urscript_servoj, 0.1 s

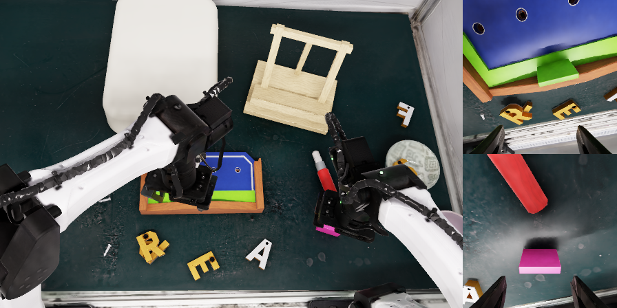R joints 14 72 41 -58 -1 32, 175 -262 61, 0 0 -100, -32 -95 0, 67. L joints -47 112 91 -76 9 -31, 214 41 104, -19 -1 -98, -25 -97 6, 75. Camera -5 5 860, 38 -7 -92, -3 -100 7
servoj([0.2400, 1.2585, 0.7071, -1.0188, -0.0091, 0.5606]) # right
rq_move(73) # right
servoj([-0.8208, 1.9516, 1.5838, -1.3279, 0.1513, -0.5477]) # left
rq_move(52) # left

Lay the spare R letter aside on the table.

servoj([-0.8603, 1.7909, 1.4066, -1.2240, 0.0830, -0.3546]) # left
rq_move(49) # left
